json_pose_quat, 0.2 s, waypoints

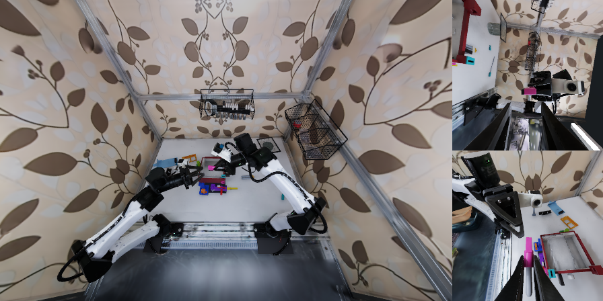R 209 -6 350, 2 86 -52, 98 -12 -16, 13. L 190 69 337, 40 -91 -6, 14 0 99, 44. Camera -140 -64 896, 64 2 -77, 1 -100 -2
{"right": {"position": [0.209, -0.006, 0.350], "rotation": [0.374, -0.677, -0.548, -0.319], "gripper": 0.013}, "left": {"position": [0.190, 0.069, 0.337], "rotation": [0.680, 0.700, 0.196, 0.098], "gripper": 0.044}}

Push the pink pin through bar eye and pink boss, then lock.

{"right": {"position": [0.209, -0.007, 0.350], "rotation": [0.369, -0.682, -0.544, -0.320], "gripper": 0.000}, "left": {"position": [0.190, 0.069, 0.338], "rotation": [0.685, 0.695, 0.196, 0.102]}}
